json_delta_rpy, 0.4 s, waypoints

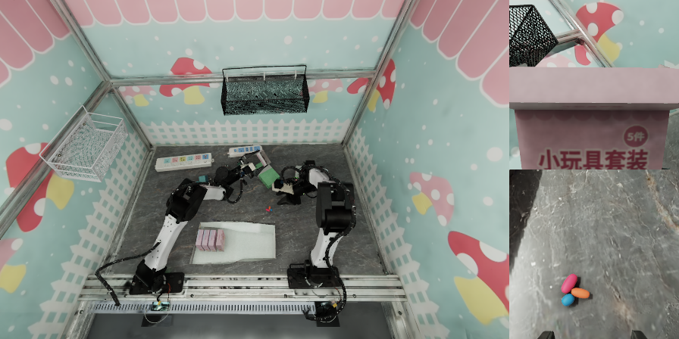R 317 -199 73, 1 74 -68, 100 -1 1, 43. L 466 -123 181, 35 -87 36, -61 -50 -62, 65. Camera -152 -93 922, 60 0 -80, -3 -100 -2

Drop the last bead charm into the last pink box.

{"right": {"position": {"x": -14.3, "y": 11.4, "z": -10.8}, "rotation": {"roll": 4.1, "pitch": 1.7, "yaw": 1.5}, "grip": 0.47}, "left": {"position": {"x": -0.1, "y": 0.0, "z": 0.1}, "rotation": {"roll": 0.0, "pitch": -0.1, "yaw": 0.0}, "grip": 0.65}}
